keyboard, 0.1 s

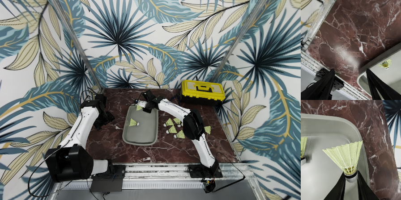R -35 710 480, -38 84 39, 25 -31 92, 26. L -287 643 296, -11 99 7, 71 3 70, 73. Camera 798, 1 78 62, 100 -2 0

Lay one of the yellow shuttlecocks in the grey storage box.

R> a3 f1 w2 q1 x14 L> r1
